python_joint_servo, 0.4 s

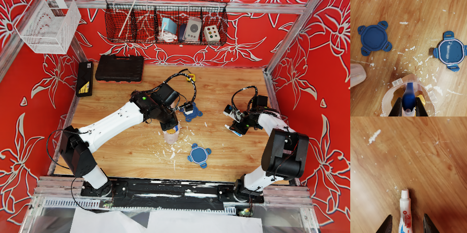R joints -9 94 55 -40 -22 -64, 321 -298 44, 26 35 -90, 83 -56 2, 39. L joints -47 96 86 -55 10 24, 262 -2 173, 18 -42 -89, -94 -33 -3, 15. Camera -112 -10 908, 48 1 -88, 4 -100 1
right.servo_j([-0.165, 1.647, 0.963, -0.692, -0.390, -1.120])
right.gripper.move(0.039)
left.servo_j([-0.812, 1.679, 1.497, -0.953, 0.173, 0.414])
left.gripper.move(0.015)

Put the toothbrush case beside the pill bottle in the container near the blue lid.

right.servo_j([-0.164, 1.691, 0.941, -0.648, -0.393, -1.129])
right.gripper.move(0.038)
left.servo_j([-0.822, 1.683, 1.423, -0.879, 0.163, 0.407])
left.gripper.move(0.000)
